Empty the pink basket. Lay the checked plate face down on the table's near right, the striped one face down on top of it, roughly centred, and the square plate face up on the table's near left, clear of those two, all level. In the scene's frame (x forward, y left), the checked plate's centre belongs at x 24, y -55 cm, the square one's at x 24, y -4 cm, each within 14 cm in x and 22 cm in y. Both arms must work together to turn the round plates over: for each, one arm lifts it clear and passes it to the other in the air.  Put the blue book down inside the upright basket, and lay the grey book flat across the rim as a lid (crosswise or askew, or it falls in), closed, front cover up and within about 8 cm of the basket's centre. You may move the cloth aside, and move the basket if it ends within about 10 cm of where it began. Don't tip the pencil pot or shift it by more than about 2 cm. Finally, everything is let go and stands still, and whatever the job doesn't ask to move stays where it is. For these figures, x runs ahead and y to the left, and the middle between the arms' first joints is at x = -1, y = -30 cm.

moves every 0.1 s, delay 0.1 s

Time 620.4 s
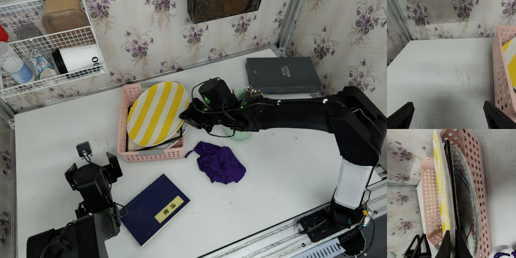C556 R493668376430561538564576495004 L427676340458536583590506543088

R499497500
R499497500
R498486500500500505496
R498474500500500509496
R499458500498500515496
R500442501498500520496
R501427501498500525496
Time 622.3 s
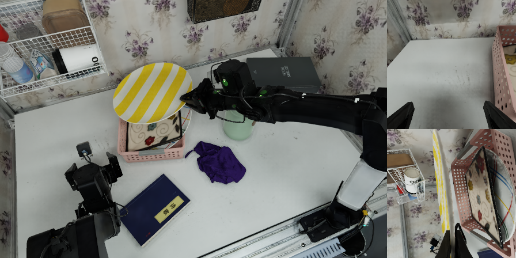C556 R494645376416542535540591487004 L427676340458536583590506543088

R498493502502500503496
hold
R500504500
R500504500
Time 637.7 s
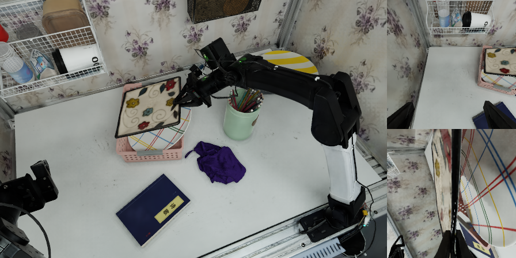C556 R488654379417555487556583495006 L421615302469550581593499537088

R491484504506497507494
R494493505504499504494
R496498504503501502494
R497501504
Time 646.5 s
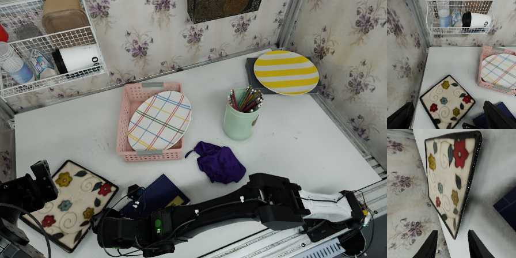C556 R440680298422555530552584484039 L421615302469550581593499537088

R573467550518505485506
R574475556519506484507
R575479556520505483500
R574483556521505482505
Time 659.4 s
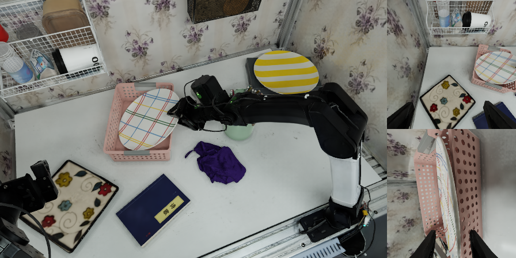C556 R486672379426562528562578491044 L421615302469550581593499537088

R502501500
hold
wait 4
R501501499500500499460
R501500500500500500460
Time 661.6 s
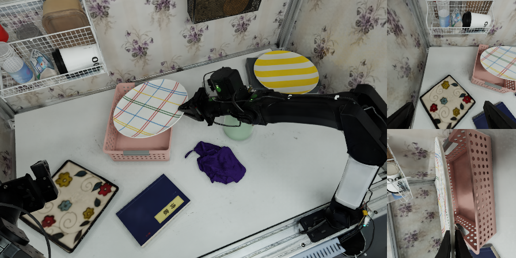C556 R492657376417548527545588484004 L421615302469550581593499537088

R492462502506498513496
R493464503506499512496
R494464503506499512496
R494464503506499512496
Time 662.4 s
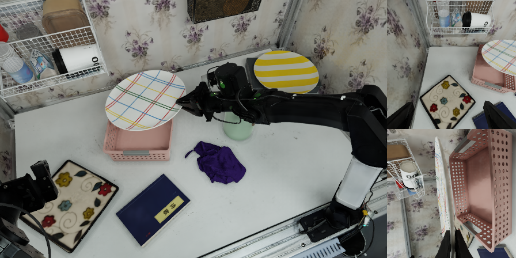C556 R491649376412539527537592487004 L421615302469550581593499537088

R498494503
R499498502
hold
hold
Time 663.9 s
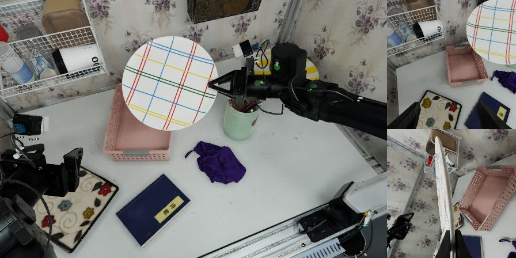C556 R515623369405523521531583547004 L439616316508547588599506487070

R537521473532472484496 L553492526505541508490
R533522474531471484496 L552494525505540507493
R528517477532471486496 L552495525504540507491
R525511478533470488496 L551497524504540506494
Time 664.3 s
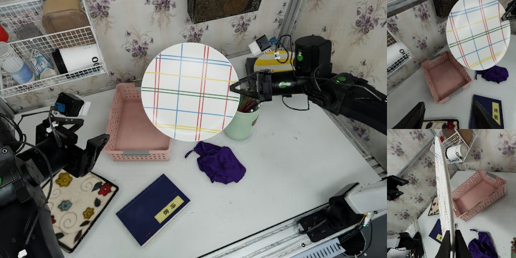C556 R527623365405529511526555579004 L454614327539547579585516449058

R522512479529471490496 L551497523504540506491
R519517479524472490496 L551498520504540505493
R514523481514477491496 L547499516503537504490
R510526481506481492496 L543499512502534503494
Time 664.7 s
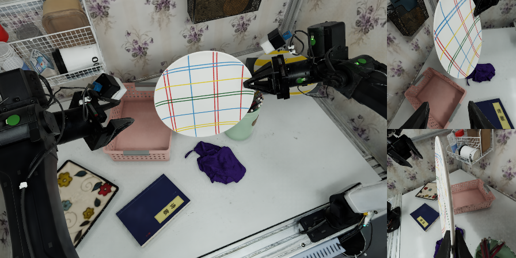C556 R534618364406534505511516598004 L468613338564548560556525421046

R506525481498486494496 L533500504500526501500
R503521481493489496496 L526501498499520500500
R501519483489492497496 L517502492497512498500
R500517485487493498496 L511501491497507497500
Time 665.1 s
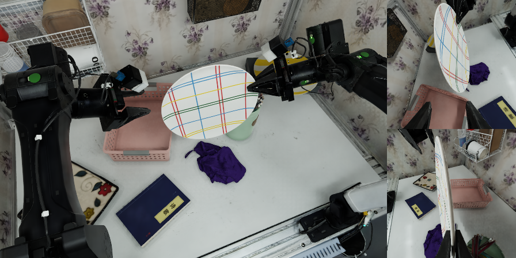C556 R536621363408538502503503600004 L477613343574551544533531411042

R499516486486494498496 L508500491496504496500
R499515486486494499496 L506500493496503496500
R500514487487495499496 L506500494496503496500
R501510488489496499496 L506500496497503496500
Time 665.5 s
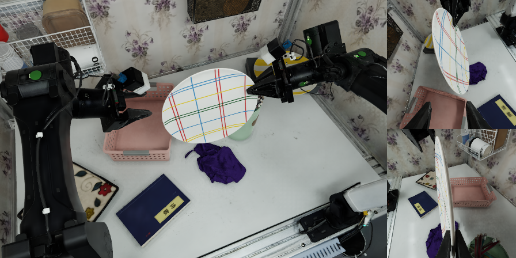C556 R536622362408539497500506600004 L478613341575552542530530409042

R501507490492498499496 L505500497497502496500
R501506494495499499496 L504501498498501497500
R500504497497500499496 L502499499
R500504498
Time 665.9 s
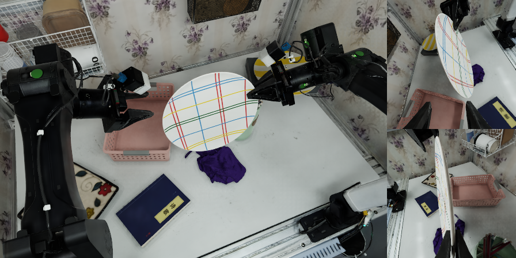C556 R536624359408539493497513599004 L479613341577550540529528408042

R500504499
R500503500
R500503500
R500502500
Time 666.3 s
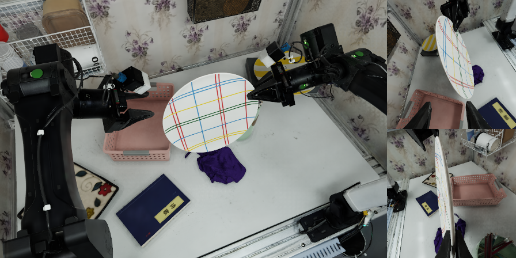C556 R536624359408539492497514599004 L479613341577550539529528408042

hold
hold
hold
hold
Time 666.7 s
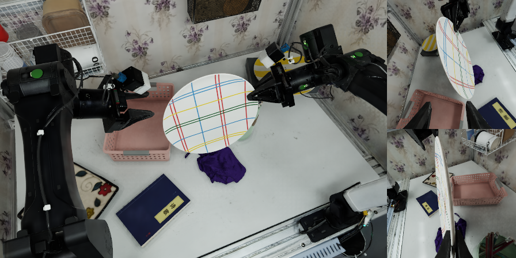C556 R537625359409540492498515599004 L479613341577550539529528408042

L505507501488493495500
L510513503476487489500
L514518505469483486495
L515516506469481486495
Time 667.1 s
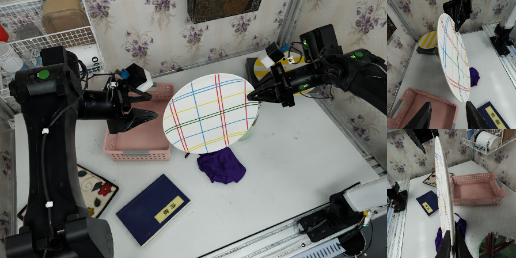C556 R537625359409540492498515599004 L481616341579550536535512407041

L516513508479484491495
L518509509489489495500
L519507512497493499500
L518507514501495501500
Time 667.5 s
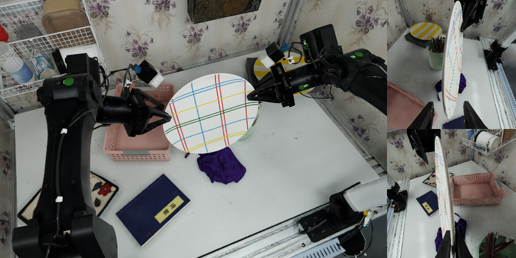C556 R537625359409540492498515599004 L489623343580550533545484412036

L510504512503495503500
L502500509504495503500
L496495507505496503500
L494494504505497503500
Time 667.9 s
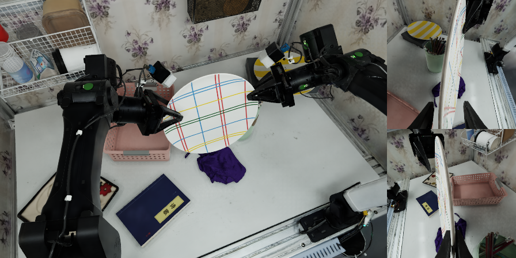C556 R536625359408540492498515599004 L494626345581550532546481413036

L495495502505497503500
L495495502504497503500
L495496501504498503500
L496498501503499502500
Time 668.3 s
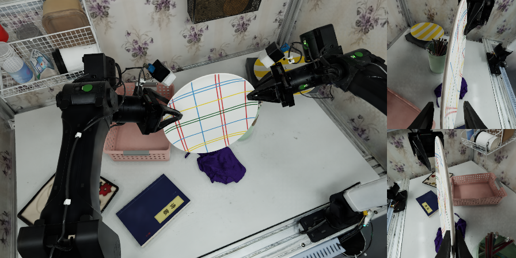C556 R536625359408540492498514599004 L493624346579550535548484414036

L497501501
L498501501
hold
hold
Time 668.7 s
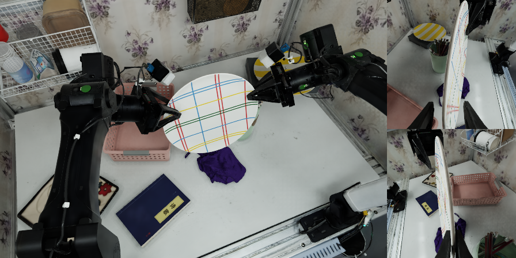C556 R537625359409540492498514599004 L493624346578550537549487414036

hold
L500500499500500500464
L500500499500500500464
L500500499500500500485
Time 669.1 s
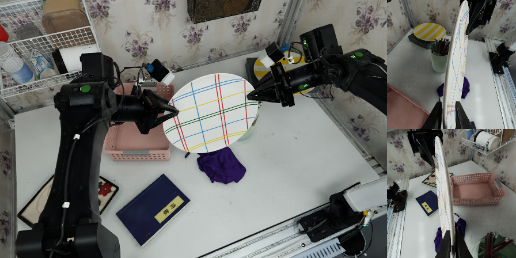C556 R536625359409540492498514599004 L492624346578550537549487414009

hold
hold
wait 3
R500500500500499500530
R500500500500499500530
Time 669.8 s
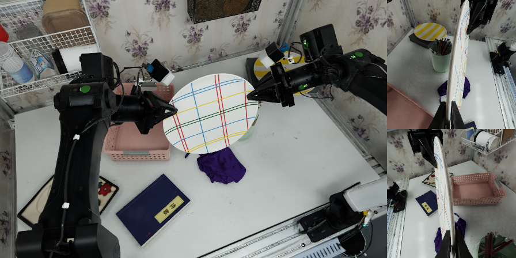C556 R536624359408540492498514599008 L492624346578551537550487414004

R500501500500500500521
R501503501 L502494501
R501503501 L503493502
R501504501 L502493502
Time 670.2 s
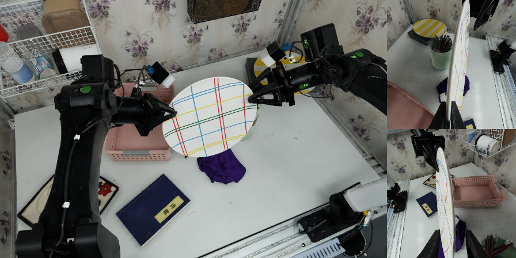C556 R536623359408538492497513599033 L492626346577552537550486415004

R513500502 L502493502
R526494503 L502493502
R533490503 L502494502
R531488499 L502494502
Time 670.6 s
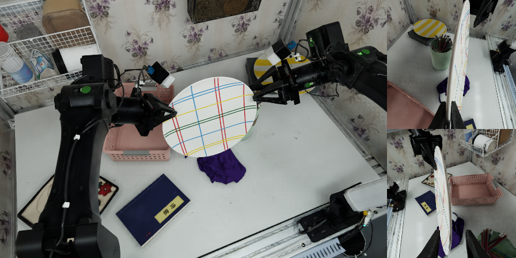C556 R541622361408539495499512599033 L492626346577552537550486415004

R522495494496496499500 L502494501
R515501493494496499500 L502496501
R508504493494497499500 L501498500
R504504494495497499500
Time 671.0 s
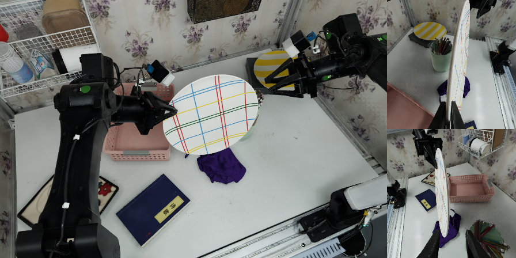C556 R548618361408539495499510599033 L492625346578551537549487414004

R501502496496498500500
R500501498496499500500
R500502499496499500500
R500502499496499500500
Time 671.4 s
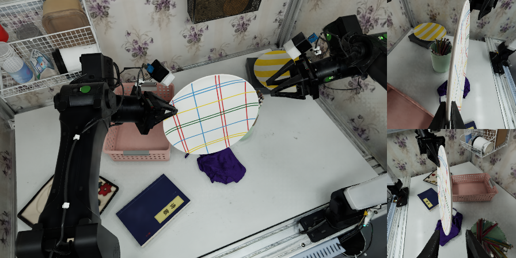C556 R549619360408539493498511599033 L492624346578550537549487414004

R500501500497500500500
hold
hold
hold
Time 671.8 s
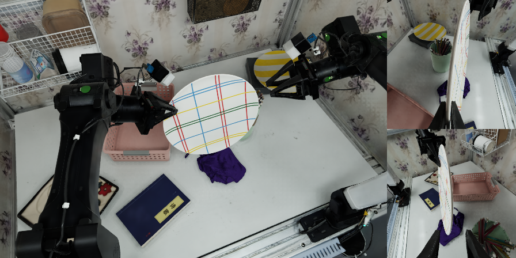C556 R549619360408539492497513599033 L492624346578550537549487414004

R508496519493511501500
R516493537486522502500
R523490553482531502500 L518495489511501507496
R523488560480535502500 L536491477523502513496
R523488563479536502500 L549486468533502519496
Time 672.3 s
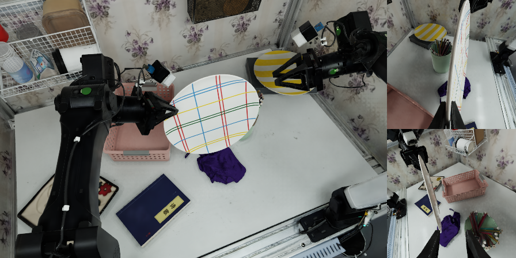C556 R554617370407537505517527595033 L495624344577550538549491413004

R524488566479538501500 L551481470540501522496
R523490564481536501500 L545485486543497522496
R522491559482535500500 L540496498542494522496
R518493547487528500500 L539509510541490521496
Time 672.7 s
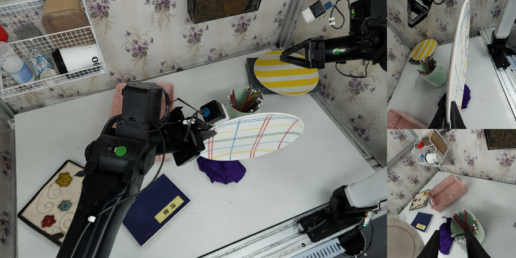C556 R561614387412540527545547576033 L516619325575548545534530411004

R515494537491523500500 L540514515543489521496
R511497525496516499500 L541518521545488519496
R508498518499510499500 L542517525547488517496
R505498514502507498500 L544519530548488514496
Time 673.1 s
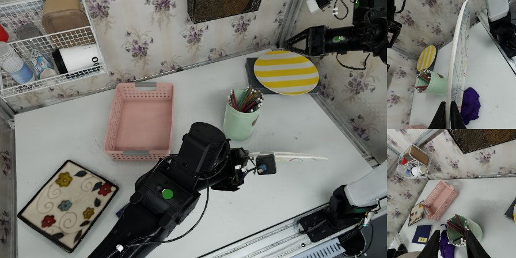C556 R564613395418544537557556560033 L535632318569548554517561423004

R504497512503505498500 L548522534548488512496
R504498511504504498500 L549525534547488510496
R503497511504504498500 L548521531547488508496
R502498509504503498500 L542512528544489504496
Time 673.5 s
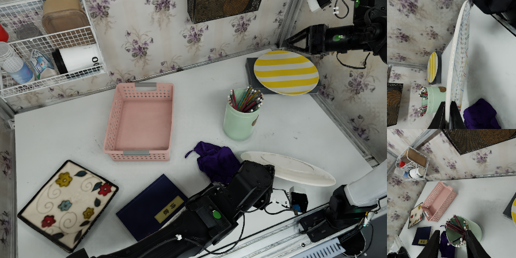C556 R565613397419544539559557558033 L554652320564542564498585447004

R502498507503502499500 L536504526542489500496
R501498504 L526499522535490497496
R500499502 L519501516529491496496
L508502513522491495496
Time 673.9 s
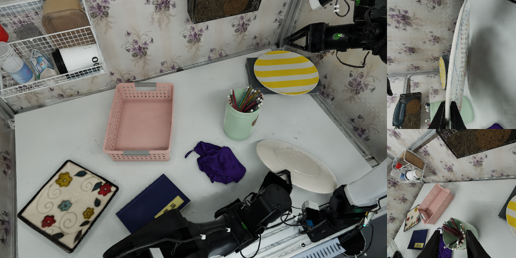C556 R566613399421544542561554558033 L568666324562527574488596475004

L501505512516491494496
L495509512512490494496
L491514511509490495496
L488510510507490496496
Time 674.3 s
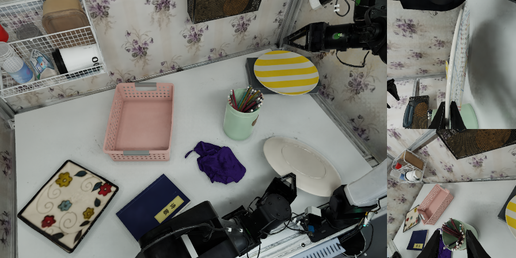C556 R566613399421544542561554558033 L572671324564517575490599486004

L486506510505490497496
L485503509504490498496
L486503508503490499496
L487503507503490499496
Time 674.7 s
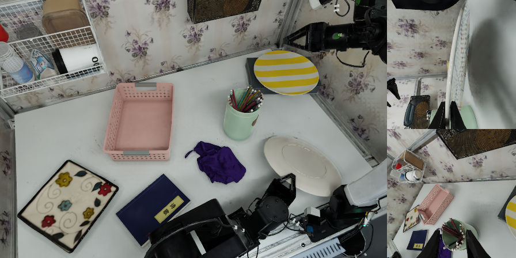C556 R566613399421544542561554558033 L573672325565514575492599488004

L486503508503490499496
L486502509503490499496
L488501508503491499496
L490500506502493500496
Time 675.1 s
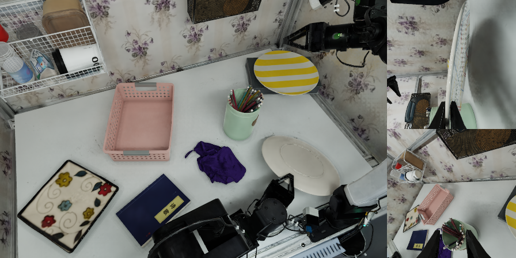C556 R566613399421544542561554558033 L572673325562512577493599490004

L493498505501494500496
L496498503501496500496
L499498502
L501498500
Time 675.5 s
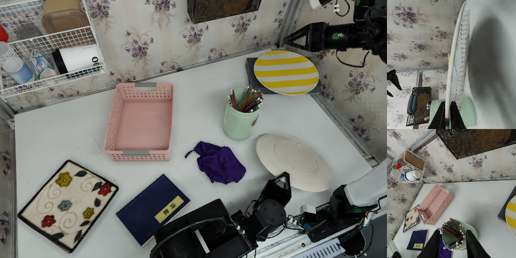C556 R566613399421544542561554558033 L569674327557511581493599491004

L502497500
L503498499
L503498499
L503498499
L502498500
L502498500
L502498500
L502498499
R510520502498511504500 L502498500500501499514
R521539504496522509500 L502498500500501499506
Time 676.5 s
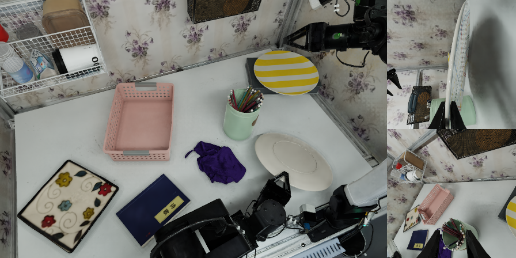C556 R565613399421544542561555558033 L569674327556511582493599491004

R530554506495532512506 L501505500492501504519
R535545514500538514506 L500515499484500510512
R536534522505540514506 L498522498478500514523
R538531524506542514500 L496524498474499516515
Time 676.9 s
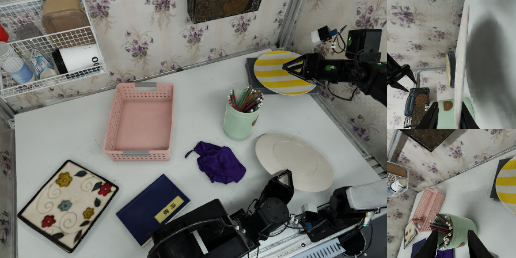C556 R573637397430545555567567531039 L570674327557517580491599486027

R540531525506543514500 L492531497472498519523
R542531523506544515500 L488539497470498521515
R544531522507544515506 L484543496469497523523
R545531521507545515506 L481543495469497523516
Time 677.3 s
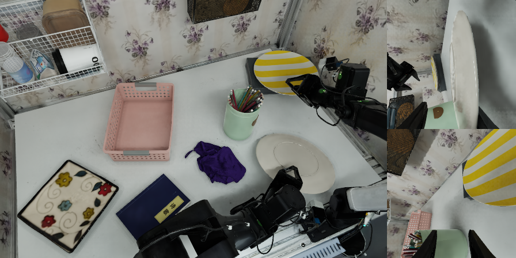C556 R583656400451542576565576500042 L573676327555539574481592466056

R541529520506541513506 L480541493469497523523
R537525517506538512500 L479542491468498523515
R531511514508531510500 L474541484474498520508
R526503511509525507500 L468541475481498517500
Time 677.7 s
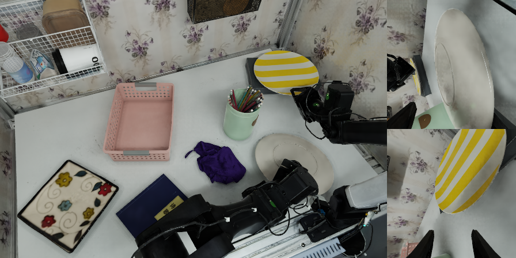C556 R593673403476543587552581474049 L574679328548561563471579446082

R519493507509517504500 L463536469486498515500
R513489504508511502500 L464525468490498512500
R509489501506507501500 L466490472493498507500
R506493499505505500500 L467462476494498504500
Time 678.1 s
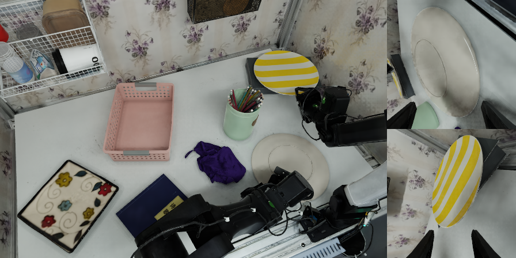C556 R597674406487538591544585471049 L567686322542571557465570438082

R506495499504505499500 L451454488491496499495
R505496498503504499500 L436460496487495497495
R504497499502503499500 L422473503482494495491
R502497499 L417483503479494495494
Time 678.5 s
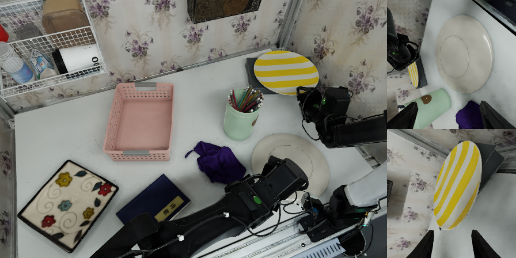C556 R598673406489537592543585471049 L558663323549565558476574438077

R501497499 L422488498477497493492
R500498499 L428487494476499492494
R500498500 L431486491475500490491
R500497500 L435484490475501489494
